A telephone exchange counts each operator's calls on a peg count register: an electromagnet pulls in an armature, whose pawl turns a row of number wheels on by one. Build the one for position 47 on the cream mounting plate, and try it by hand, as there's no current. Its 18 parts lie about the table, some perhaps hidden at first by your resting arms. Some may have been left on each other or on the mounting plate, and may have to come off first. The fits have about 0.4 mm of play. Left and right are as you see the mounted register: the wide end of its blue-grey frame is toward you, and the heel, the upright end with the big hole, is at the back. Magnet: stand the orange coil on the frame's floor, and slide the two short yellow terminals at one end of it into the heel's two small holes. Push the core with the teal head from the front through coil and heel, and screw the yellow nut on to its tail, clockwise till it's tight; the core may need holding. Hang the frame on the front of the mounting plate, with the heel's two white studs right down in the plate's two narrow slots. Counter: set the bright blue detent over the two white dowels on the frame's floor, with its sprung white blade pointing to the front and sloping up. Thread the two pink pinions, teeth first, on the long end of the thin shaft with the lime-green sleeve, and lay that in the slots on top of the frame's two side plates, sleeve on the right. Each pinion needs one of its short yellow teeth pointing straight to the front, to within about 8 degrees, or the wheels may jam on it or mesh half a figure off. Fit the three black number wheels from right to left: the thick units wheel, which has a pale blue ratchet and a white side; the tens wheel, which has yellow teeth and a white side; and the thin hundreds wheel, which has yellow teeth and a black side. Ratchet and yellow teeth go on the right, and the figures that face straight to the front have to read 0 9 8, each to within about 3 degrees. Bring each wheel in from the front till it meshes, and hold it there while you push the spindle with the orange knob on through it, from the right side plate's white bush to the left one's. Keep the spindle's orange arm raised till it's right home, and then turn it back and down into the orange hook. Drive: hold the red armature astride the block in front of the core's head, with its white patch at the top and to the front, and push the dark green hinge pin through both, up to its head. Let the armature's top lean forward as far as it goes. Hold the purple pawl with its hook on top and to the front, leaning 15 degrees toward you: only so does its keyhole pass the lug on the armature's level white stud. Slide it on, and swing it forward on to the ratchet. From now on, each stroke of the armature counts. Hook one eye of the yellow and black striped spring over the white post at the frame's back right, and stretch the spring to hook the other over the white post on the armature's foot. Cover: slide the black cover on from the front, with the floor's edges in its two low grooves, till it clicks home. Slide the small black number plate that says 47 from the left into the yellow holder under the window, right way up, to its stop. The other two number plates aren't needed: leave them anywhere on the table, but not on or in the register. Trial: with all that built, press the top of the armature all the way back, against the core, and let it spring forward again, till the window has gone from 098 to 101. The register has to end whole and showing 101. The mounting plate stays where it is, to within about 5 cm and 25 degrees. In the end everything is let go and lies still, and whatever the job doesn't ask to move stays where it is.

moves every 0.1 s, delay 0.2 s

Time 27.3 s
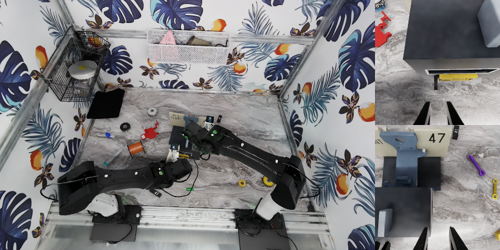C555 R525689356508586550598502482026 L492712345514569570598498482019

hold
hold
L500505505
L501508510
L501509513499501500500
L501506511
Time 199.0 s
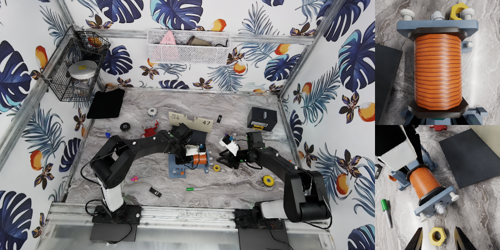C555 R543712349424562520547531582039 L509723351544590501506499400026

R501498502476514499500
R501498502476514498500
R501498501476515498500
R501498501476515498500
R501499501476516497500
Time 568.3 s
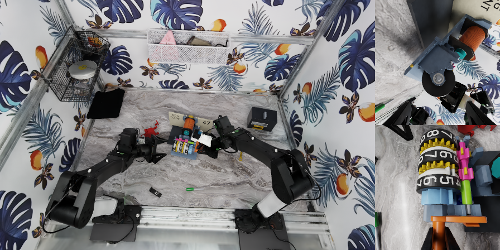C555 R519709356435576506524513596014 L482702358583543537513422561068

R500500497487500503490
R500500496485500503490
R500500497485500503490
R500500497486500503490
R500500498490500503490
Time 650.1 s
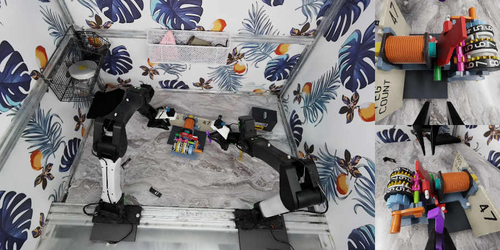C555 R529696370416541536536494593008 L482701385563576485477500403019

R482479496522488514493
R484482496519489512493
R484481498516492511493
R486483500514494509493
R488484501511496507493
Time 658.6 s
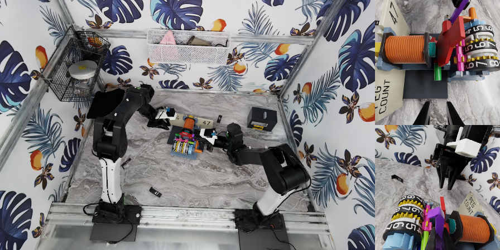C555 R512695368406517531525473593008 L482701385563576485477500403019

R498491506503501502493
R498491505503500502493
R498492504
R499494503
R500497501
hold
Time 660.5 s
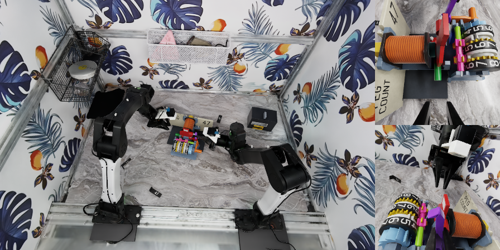C555 R516693370406515531527473592008 L482701385563576485477500403019

R508499492
R505500493501499499493
R505500493
R505500493
R505500493
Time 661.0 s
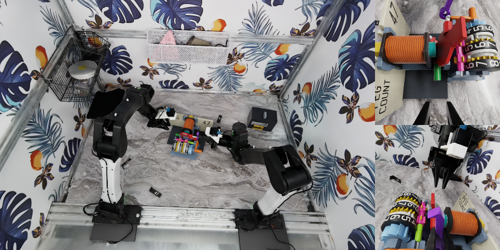C555 R517693370406514531527472592008 L482701385563576485477500403019

R503500495
R502501497
R501502499
hold
hold
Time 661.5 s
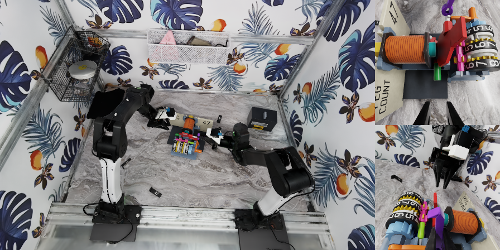C555 R518693368406514531526471592008 L482701385563576485477500403019

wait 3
R498499500
R497499501
R495498502
R494498503
R494497504
R492497504
R492497504
R493497505
R495497506
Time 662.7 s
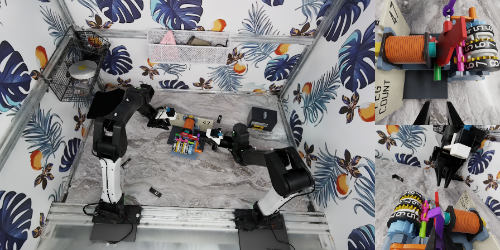C555 R518693367406515530525471592008 L482701385563576485477500403019

R496497507
R496497507
R496497507
R496498505
R497501503
R499503501
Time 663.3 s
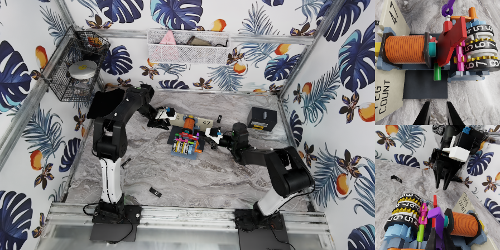C555 R517691369406514531526469592008 L482701385563576485477500403019

R499504501
R500503501
R500502500
hold
hold
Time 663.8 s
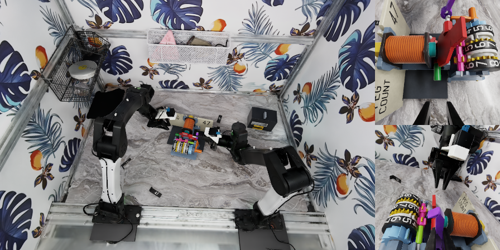C555 R516692369406515532526471592008 L482701385563576485477500403019

hold
R499500500
R498500500
R497500500
R496501500
R497501500
R497501500
R498500500
hold
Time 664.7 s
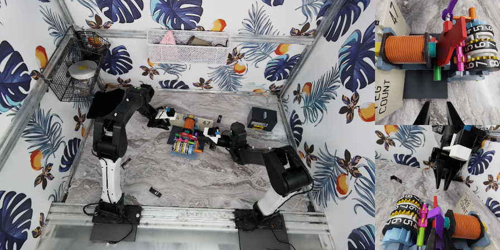C555 R515692369406515531526471592008 L482701385563576485477500403019

hold
hold
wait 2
R498499501
R496499501
R495499502
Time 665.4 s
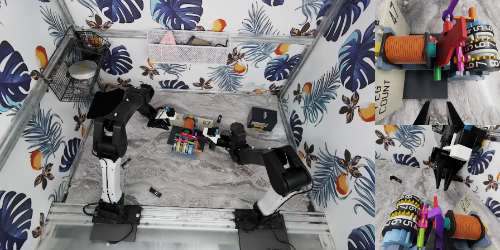C555 R515692369406515531526471592008 L482701385563576485477500403019

R495499502
R496500502
R496499502
R495499502
R495499502
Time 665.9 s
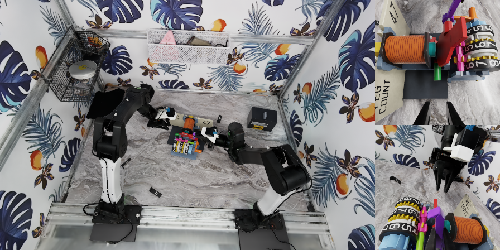C555 R513692369406515531526471592008 L482701385563576485477500403019

R497500501
hold
hold
hold
hold
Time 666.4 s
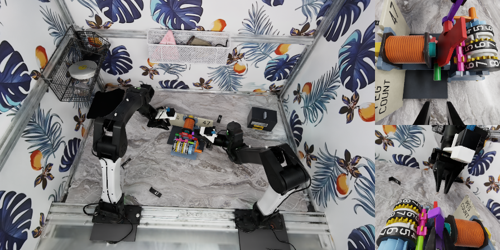C555 R512692370406514531526470592008 L482701385563576485477500403019

hold
R499500500502500499493
R498499500505500499493
R498499500508500498493
R498500498510500498493
R498501497511500498493
R498502496512500498493
R498503494512500497493
R498503494512500497493
R498504493512499497493
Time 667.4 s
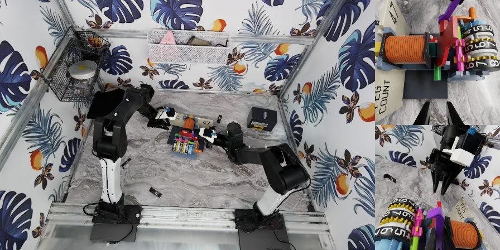C555 R512692370407513534527461588008 L482701385563576485477500403019

R498504493512499497493
R498504492511499497493
R498505492510499497493
R498504492507499498493
R499504493504498498493
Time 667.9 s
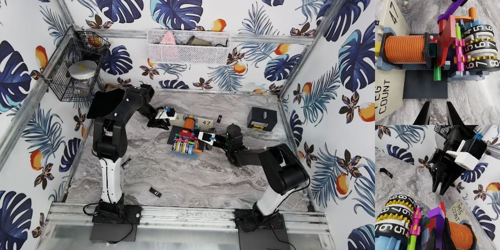C555 R511692370408512537526450582008 L482701385563576485477500403019

R499504494503498499514
R499503494503498499506
R499503493507498498500
R500505494509499497500
R501507494511500497500
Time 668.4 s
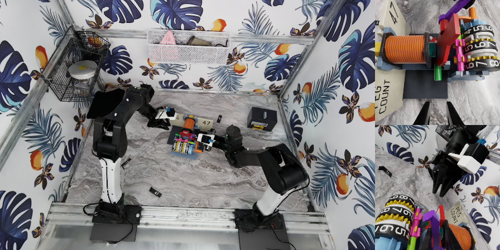C555 R510692369407511536525445580014 L482701385563576485477500403019

R502507495511500497500
R502507495512501497500
R503507497512501496500
R503507497512501496500
R503507497512502496500
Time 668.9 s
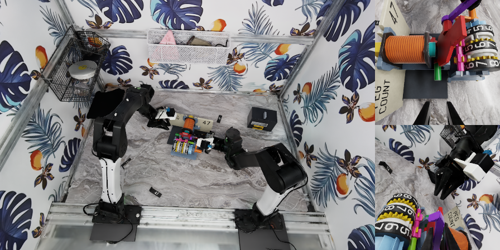C555 R510693367407508536522434572014 L482701385563576485477500403019

R503507497511502497500
R502508497511502496500
R502507498512502497500
R503507498512502496500
R503507497512502496500
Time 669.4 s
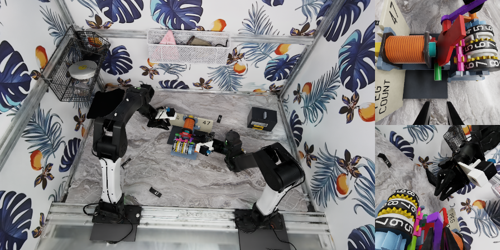C555 R509694366407506537519424562014 L482701385563576485477500403019

R503506497512502497500
R503506498512501497500
R503507498512501497500
R503506498512502497500
R503506497512502496500
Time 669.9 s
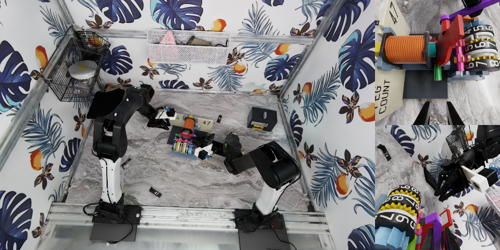C555 R509695365408504538517415550014 L482701385563576485477500403019

R503506498512502496500
R503506498512502496500
R503507498511502497500
R503508498511502497500
R504506499508502498500
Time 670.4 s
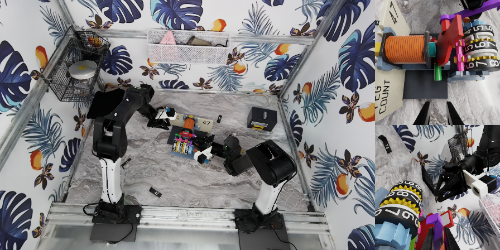C555 R509697364408502539514408537014 L482701385563576485477500403019

R504505499504502498500
R504503499
R504504500
R504504500
R503504500
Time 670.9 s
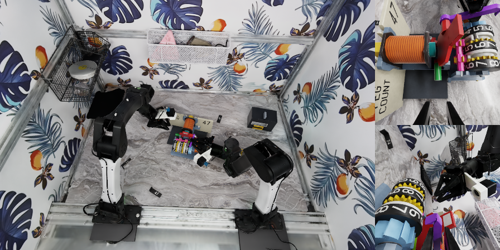C555 R509698364408501539513406531014 L482701385563576485477500403019

R503503500
R502502501
R502501500
hold
hold
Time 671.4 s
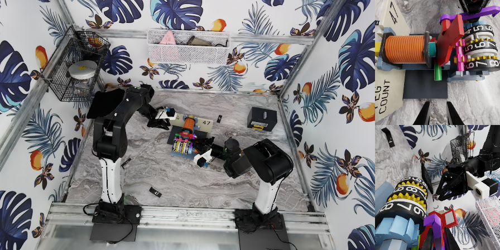C555 R510699363408502540512406531014 L482701385563576485477500403019

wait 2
R502498500
R505498499
R506498498500499500500
R506497497
R508495496
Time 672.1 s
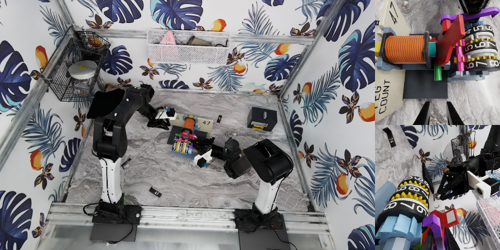C555 R510700363409503540511406533014 L482701385563576485477500403019

R510494494501497501500
R513493493502497501500
R514491493502497501500
R512490493502496501500
R506492493502496501500
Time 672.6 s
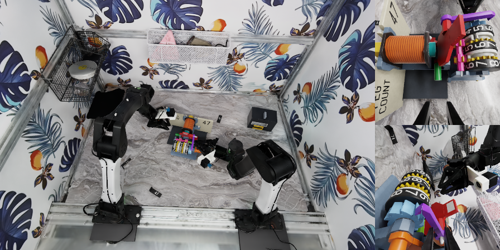C555 R516700363409503542512406533014 L482701385563576485477500403019

R504495494501496500500
R505497494500497500500
R507496495
R508496495
R508497495
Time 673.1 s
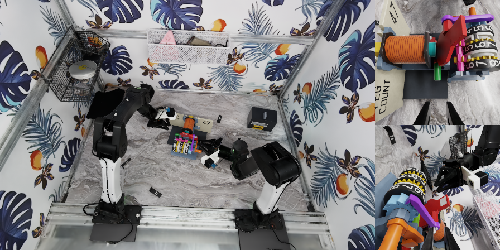C555 R519697362409502542513406531014 L482701385563576485477500403019

R505498495
R502500495
R499501494499497500500
R499501495
R499501495
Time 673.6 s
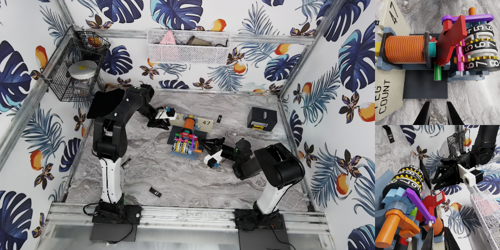C555 R521696362409501542513406531014 L482701385563576485477500403019

R499500496
R499500496
R500500497
hold
hold
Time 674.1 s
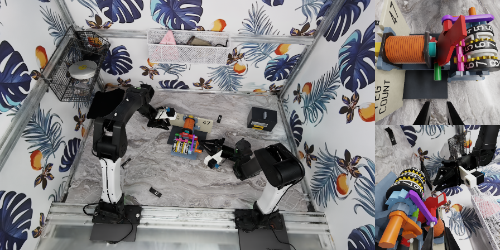C555 R521697361408502540512406531014 L482701385563576485477500403019

hold
hold
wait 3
R503502502496504500508
R506504504492507501508
R509505506489510502505
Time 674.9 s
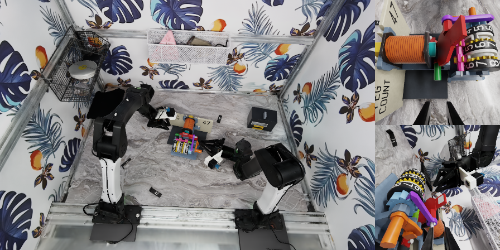C555 R521697360408502540512406532017 L482701385563576485477500403019

R510506509487512502500
R513509509484514502500
R515510508482516503500
R517512506480517503500
R517513506479518503500
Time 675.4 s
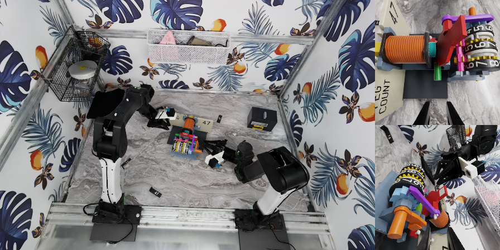C555 R524698361413506549519412543021 L482701385563576485477500403019

R518513506479518503500
R518515506479518502500
R518517505478518502500
R518518504478518502500
R517518503478517502500
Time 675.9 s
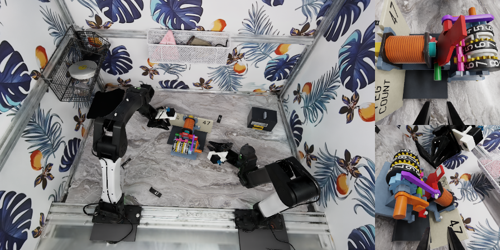C555 R531700362425515564533424556021 L482701385563576485477500403019

R517519502477517502500
R517519501477517502500
R517520500477517501500
R517519499478517501500
R517518500478517501500
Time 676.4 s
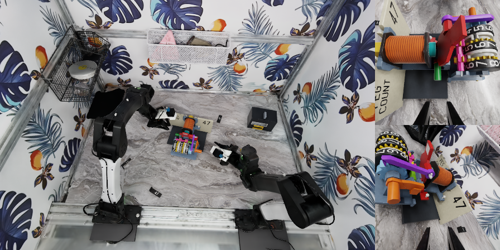C555 R538703362437528573548440564021 L482701385563576485477500403019

R517515501479517502500
R516512502480517502500
R516509503481517503500
R516507503481517503500
R516506503482517503500
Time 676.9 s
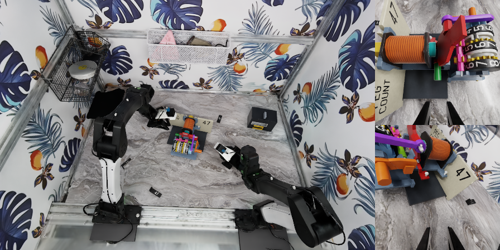C555 R545708361451544575563458566021 L482701385563576485477500403019

R517505503482518502500
R517505503482517502500
R517505503482517502500
R518505502482517503500
R518505502482517502500
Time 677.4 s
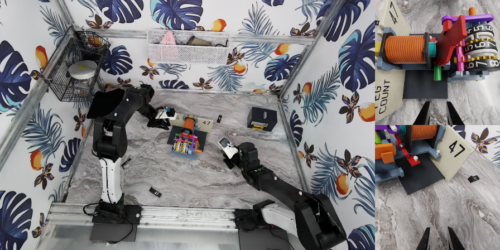C555 R550710360462559571576476560021 L482701385563576485477500403019

R518505501482517502500
R517505501482517502500
R517507500482517502500
R517508500481517502500
R517508500481516502500
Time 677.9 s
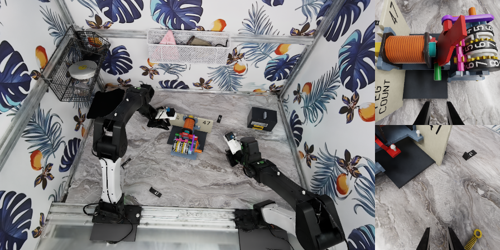C555 R556712360473572564588491547021 L482701385563576485477500403019

R517507500481516502500
R516507499481516502500
R515507499481515502500
R515507499481515502500
R515507498481515502500
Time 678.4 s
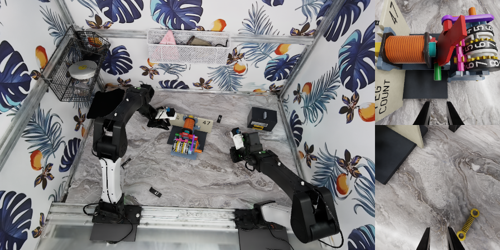C555 R563714361481584551596504528021 L482701385563576485477500403019

R514506498481515502500
R513506497481514503500
R512506498481514503500
R512506497481514503500
R512507497481514503500
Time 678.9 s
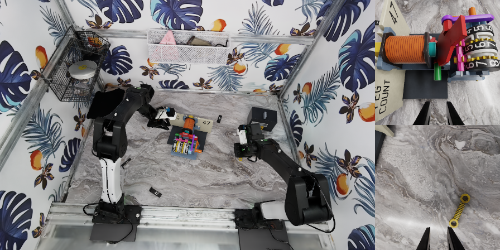C555 R569716361487593535599511507021 L482701385563576485477500403019

R512507496481514503500
R512507496481513503500
R510506496482512503500
R507504496485509503500
R506504496487508503500
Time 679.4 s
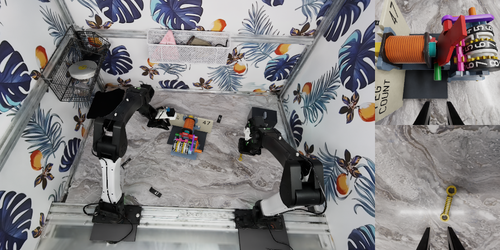C555 R575718362488598518598514485021 L482701385563576485477500403019

R505504496488507502500
R506505497488507502500
R505504498489506502500
R503503499492504501500
R500502499495501501500
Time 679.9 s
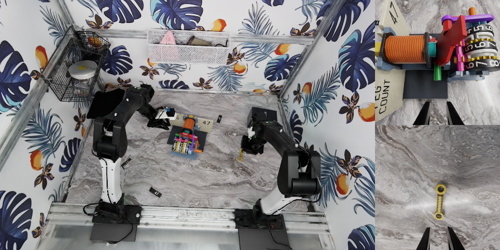C555 R578719362487599508595515473021 L482701385563576485477500403019

R499502499496500501500
R499502499497499501500
R499502500497499500500
R499502500497499500500
R499502500497499500500
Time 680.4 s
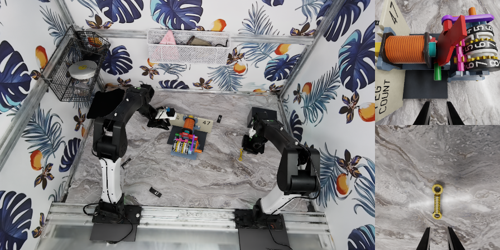C555 R579719362487599507595515471021 L482701385563576485477500403019

R499502500
hold
hold
hold
hold
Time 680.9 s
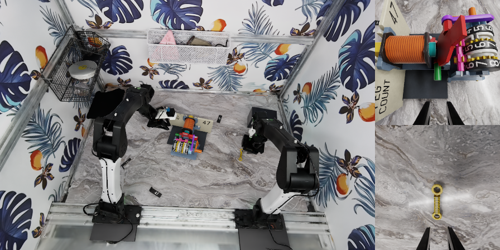C555 R579720362486599504595514471021 L482701385563576485477500403019

hold
R499503505504500499500
R499506510509500498500
R499509510510500497500
R498511507510500497500
R498508507511500496500
R499505508513501496500
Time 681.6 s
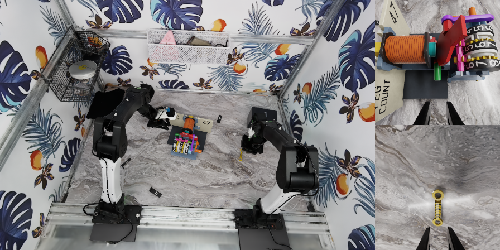C555 R578723363487599508595515472021 L482701385563576485477500403019

R499504509513501496500
R500503509513501496500
R500504508511501496500
R500504507510501497500
R500503506509501497500
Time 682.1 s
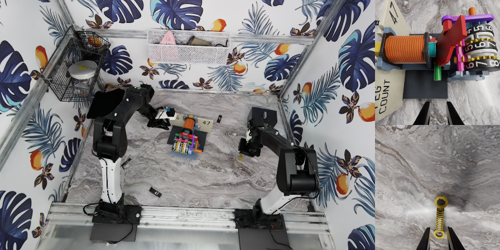C555 R577727363489598516595515474021 L482701385563576485477500403019

R501503505508501497500
R501503505506501497500
R501504504506501498500
R501503504505501498500
R501506501503501498500
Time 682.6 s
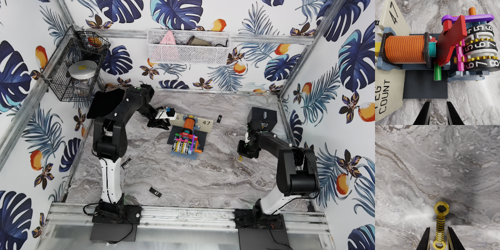C555 R577730364490597521595515474021 L482701385563576485477500403019

R501507501503501498500
R501507500502501498500
R501507498
R501506498
R501505498
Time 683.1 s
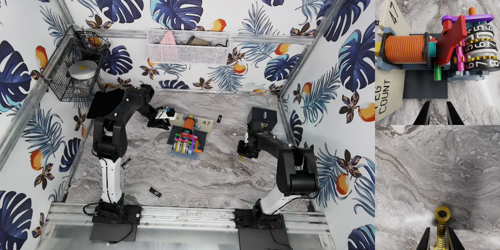C555 R577731365490597523595516474021 L482701385563576485477500403019

R501505497
R501505497
R501504497
hold
hold
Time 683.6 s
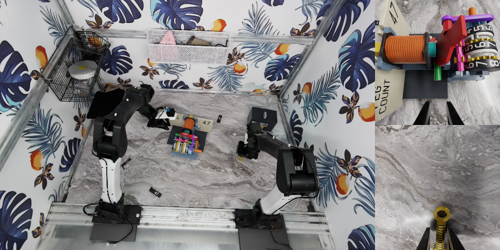C555 R577732364491597523595515474021 L482701385563576485477500403019

hold
hold
hold
hold
hold
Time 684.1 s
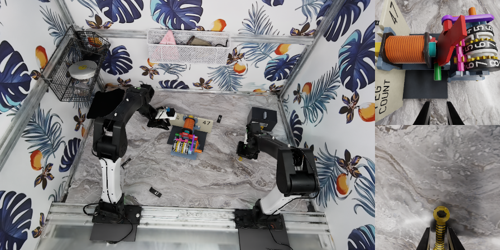C555 R577732364492597524595515474021 L482701385563576485477500403019

R501501500499500500484
R501501500499500500484
R500500500499500500494
hold
hold
